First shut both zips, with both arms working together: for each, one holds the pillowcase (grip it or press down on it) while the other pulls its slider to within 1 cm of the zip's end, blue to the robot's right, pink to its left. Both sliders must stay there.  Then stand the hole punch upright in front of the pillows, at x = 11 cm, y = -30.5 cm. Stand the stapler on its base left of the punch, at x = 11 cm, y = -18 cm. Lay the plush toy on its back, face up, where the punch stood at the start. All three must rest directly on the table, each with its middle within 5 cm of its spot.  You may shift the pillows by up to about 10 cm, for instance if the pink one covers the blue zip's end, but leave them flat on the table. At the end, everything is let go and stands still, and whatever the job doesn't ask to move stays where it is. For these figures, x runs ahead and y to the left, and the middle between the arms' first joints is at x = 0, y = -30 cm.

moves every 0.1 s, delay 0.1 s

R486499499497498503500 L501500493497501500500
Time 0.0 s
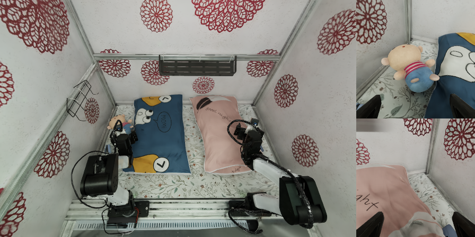C551 R601673380533520592594497466093 L415693380463531588592498539093

R471498499494495506500 L503500487493503501500
R459495499492493509500 L504499482491504501500
R457488499492494511500 L505498481490505502500
R459490498490496512500 L504504480488505502500
R474496496491499509500 L503509484489504501500
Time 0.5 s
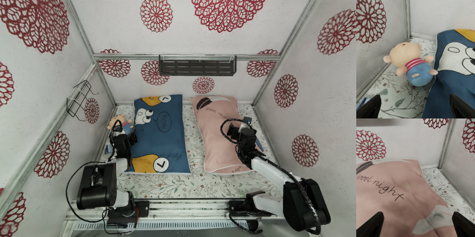C551 R587673380522529593597502477093 L416691375466535587593501536093

R474500495490499509495 L503510483489504501500
R471502494489499509495 L504509482488504501500
R461498496488497510500 L504506480488505502500
R472497498491499508500 L503504485491504501500
R473502497489500508460 L503505485491504501488
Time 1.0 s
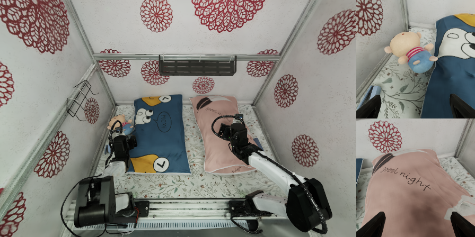C551 R571671379509543590598512484089 L418692368469546583595506531093

R470507495488499508460 L503505483490504501488
R459505496487497509460 L504502481489505501494
R470502497490498507480 L503499486492504501500
R470504497489499508480 L503500486492504500481
R468507496488499508489 L503499486491505500481
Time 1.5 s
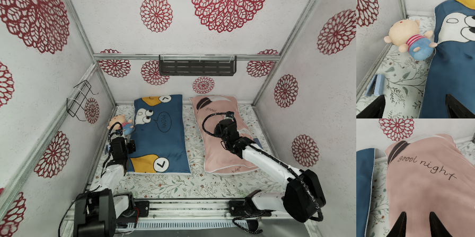C551 R559673379503554584597518486029 L419695362472554579596510527078

R457509496487497509494 L503495484491505500489
R467507496489498507500 L503491490494504500500
R469508495489499507500 L504492489494505500480
R467508495488499508500 L504495487492505500481
R458510496487498509500 L504494484491505500490
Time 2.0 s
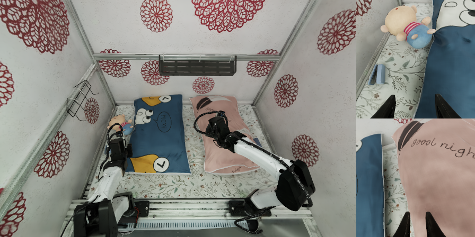C551 R546676378495565576596524486021 L420695356476563574597512522049

R467508496489499507500 L503492489494504500500
R468509495488499506500 L503493487494504500494
R466510494487500506500 L504494485493504499494
R457510495486499507500 L504493482492505499500
R467509494489499506500 L503491488494504499500
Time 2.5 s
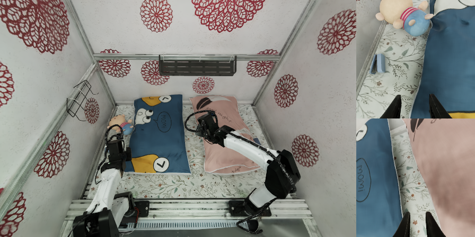C551 R531680378487574566594531485021 L421696350479571568598513516038

R469511493488500505500 L504493486494504498500
R468511493487500505500 L505495484492505498500
R458511495485500506500 L505494481492505497500
R467510494488500504500 L504492486494504498500
R469512492487500504500 L505494485494504498500
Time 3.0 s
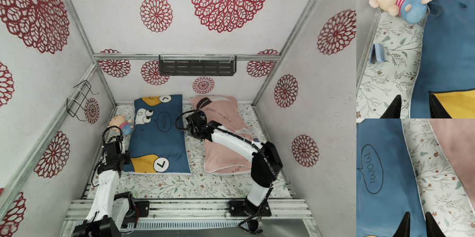C551 R516684377479581555592536482021 L422695343483578561599512512038

R468512491486501504500 L506497483493505498500
R460513493485501504500 L506497480492505497500
R469512492487500503500 L505495485494504498500
R470514490486501502500 L505496485494504497500
R470514490485501502500 L506499484494503496500
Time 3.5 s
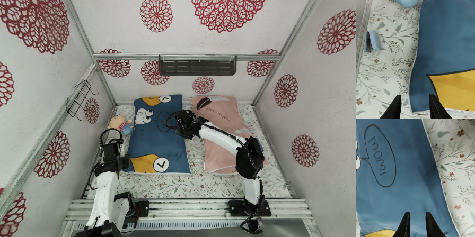C551 R501689376474587542589538477021 L423697336488584553599510507038

R461514493485502502500 L506500481494502495500
R472514490487501501500 L505498487496502496500
R476520487486501500500 L506501484495502496500
R477523487485501500500 L506504481493503495500
R481527491489501500500 L507506479493503495500
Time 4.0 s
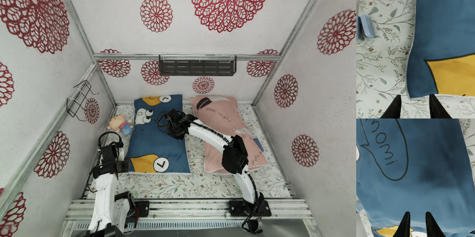C551 R489692376469590532587540471021 L424698330492588547600506506038

R489534490492501498500 L507508478492503494500
R501535487494501497500 L508508481493503495500
R504531491496501498500 L508509482494503495500
R503521495 L508507487495503496500
R502513496 L506504491497502497500
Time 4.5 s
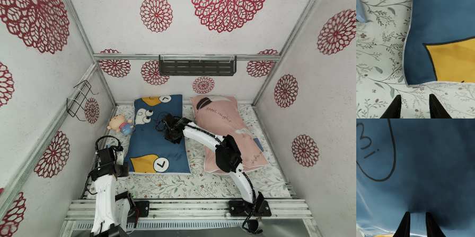C551 R486703373470592525587537468021 L425701324496591540600502505038

R503516495 L505502495498502497500
R504519494 L504501496499501498500
R505520494 L504501496
R505523493497500497500 L504501496
R506526492497500497500 L504501497
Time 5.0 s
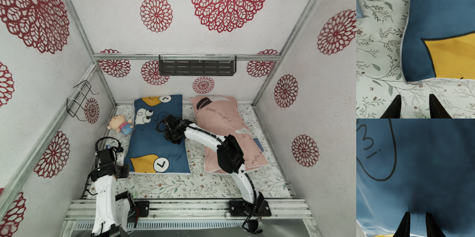C551 R486703374467591527586540468021 L426701323498592539600501504038

R507528492496500496500 L503501498
R508531491496500495500 L502501499
R508532491495500495500
R508531491495500494500
R508531491494500494500
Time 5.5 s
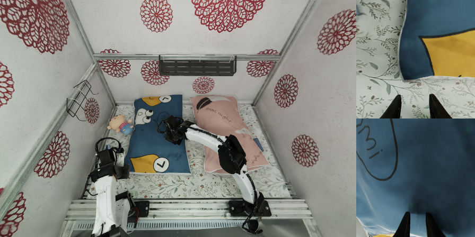C551 R486703374465589529585543469021 L426702322499592538600500504038

R508531491494500493500
R508531491494500493500
R508531491494500493500
R508531491494500493500
R508531491494500493500
R508531491494500493500
R508531491494500493500 L499508499
R508531491494500493500 L499517498
R508531491494500493500 L499524498
R508531491494500493500 L497522502
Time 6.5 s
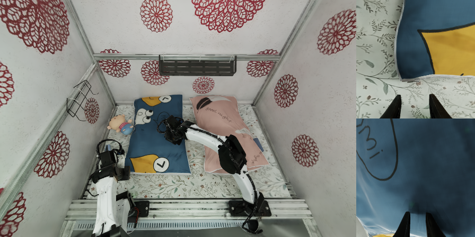C551 R485703374465589529585543469021 L427706321500593536600499504038

R508531491494500493500 L495516505503500501500
R508531491494500493500 L495507508504501502500
R508531491494500493500 L496506509504501502500
R508532491494500493500 L497506508503501501500
R508532491494500493500 L497509506
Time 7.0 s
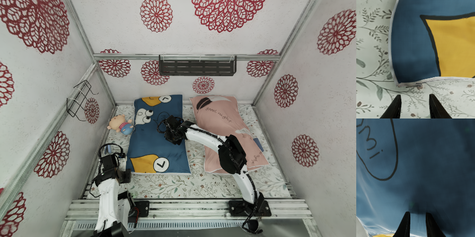C551 R485703374465589529585543469021 L427712320499593537600499504038

R508531491494500493500 L498506506
R508531491494500493500 L497506508
R508531491494500493500 L497505509503500501500
R508531491494500493500 L498506510
R508532491494500493500 L498504509
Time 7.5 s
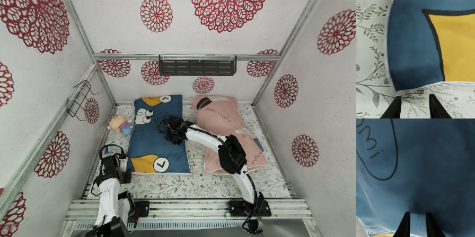C551 R485703374465589529585543469021 L426716321500593537600499504038

R508532491494500493500 L497501508
R508532491494500493500 L497499507
R508531491494500493500 L498499505
R508531491494500493500 L499499504
R508532491494500493500 L499499503
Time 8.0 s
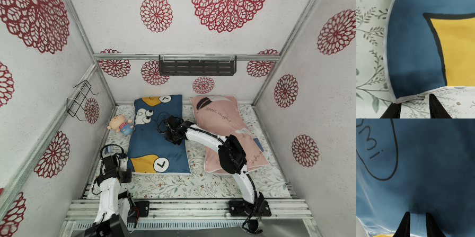C551 R485703374465589529585543469021 L426716322499593538600499503038

R508532491494500493500 L499500502
R508532491494500493500
R508532491494500493500
R508532491494500493500
R508532491494500493500
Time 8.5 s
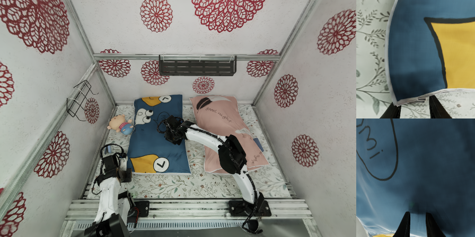C551 R485703374465589529585543469021 L426716323499592539600500504038

R508532491494500493500
R508531491494500493500 L500499500
R508532491494500493500 L501498501
R508531491494500493500 L501498501500500500495
R508532491494500493500 L501498501500501500495
R508531491494500493500 L500498500500500501494
R508532491494500493500 L499498500500500501494
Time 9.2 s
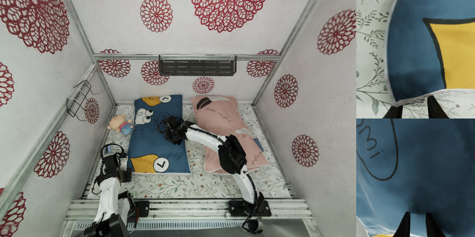C551 R485703374465589529585543469021 L426716323499592539600499504033

R508532491494500493500 L499498500500500501494
R508531491494500493500 L499498500500500501494
R508532491494500493500 L499498500500500501494
R508531491494500493500 L499498500500500501494
R509532491494500493500 L499498500500500501494
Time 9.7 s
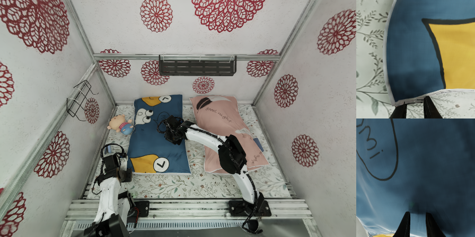C551 R485703374465589529585543469021 L426716323499592539600499504023

R509532491494500493500 L499499500499500500494
R508532491494500493500 L499499500499500500495
R508532490494500493500 L499498500500500500495
R508531491494500493500 L512499500500500500507
R509531491494500493500 L525500500
R508532490494500493500 L537501500
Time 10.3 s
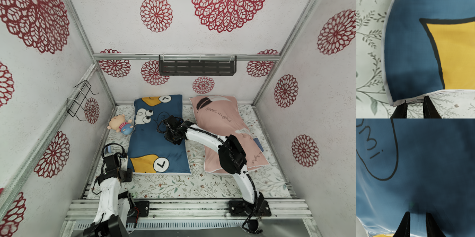C551 R485703374465589529585543469021 L428716323499592538600500503022

R508532490494500493500 L542502499500497499500
R508532490493500493500 L533503499500494497500
R508533490493500493500 L533502500501493497500
R508533490493500493500 L536503501501492496500
R508533491493500493500 L533502502501493497500
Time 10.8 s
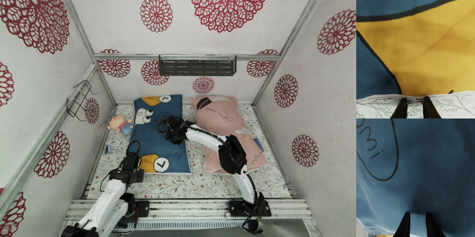C551 R485703374465589529585543469021 L443716322498593537600503498021

R508533491494500493500 L534501504502492497500
R508532491494500493500 L537500504502493496500
R508532491494500493500 L534500504502493496500
R508532491494500493500 L537499504502493496500
R508532491494500493500 L540500503501493496500
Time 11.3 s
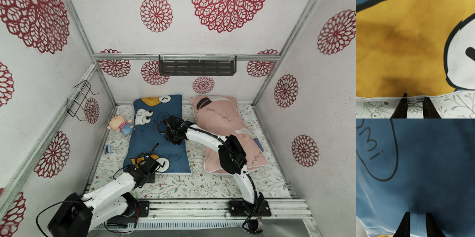C551 R485703374465589529585544469021 L457718322497593537600504498021

R508532491494500493500 L536500503501494496500
R509532491494500493500 L539499503501494495500
R508532491494500493500 L540500502501495495500
R508532491494500493500 L537500502501495496500
R508532491494500493500 L539500502501495496500
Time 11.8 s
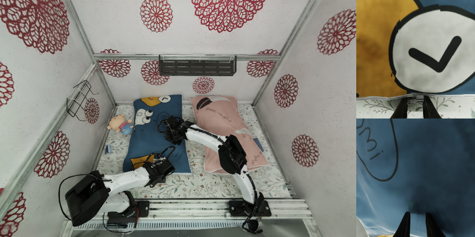C551 R485703374465589529585544469021 L473718322496593537600505500021

R508532491494500493500 L541500502501495496500
R508532491494500493500 L537500502501495496500
R508532491494500493500 L540500502501496496500
R508532491494500493500 L542500502501496496500
R508532491494500493500 L538500502502496496500
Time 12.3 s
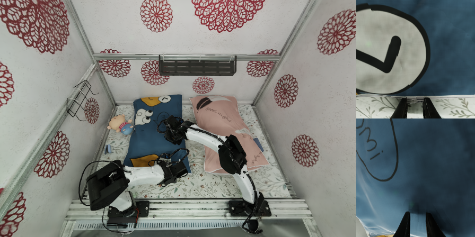C551 R485703374465589529585544469021 L486719322496593537600505500021

R508532491494500493500 L540500502502496496500
R508532491494500493500 L542500502501496496500
R508532491494500493500 L539500501501496496500
R509532491494500493500 L539500501501496496500
R509532491494500493500 L536500501501496496500
